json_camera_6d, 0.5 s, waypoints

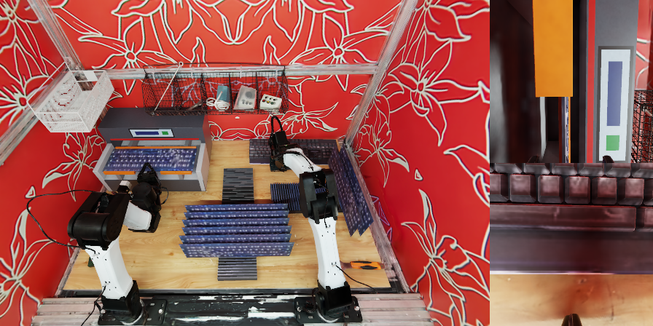R 162 18 1089, 7 23 97, 100 -4 -6, 0. L -384 23 947, -32 -73 60, -1 -63 -78, 37. Camera 873, -2 -64 -76
{"right": {"position": [0.162, 0.018, 1.089], "rotation": [-0.021, -0.972, 0.233, 0.998, -0.036, -0.060], "gripper": 0.000}, "left": {"position": [-0.384, 0.023, 0.947], "rotation": [-0.949, 0.249, -0.194, -0.007, -0.632, -0.775], "gripper": 0.037}}

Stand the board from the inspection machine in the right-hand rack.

{"right": {"position": [0.152, -0.030, 1.072], "rotation": [-0.006, -0.996, 0.084, 0.999, -0.010, -0.042], "gripper": 0.000}, "left": {"position": [-0.384, 0.023, 0.949], "rotation": [-0.950, 0.247, -0.191, -0.010, -0.636, -0.772], "gripper": 0.037}}
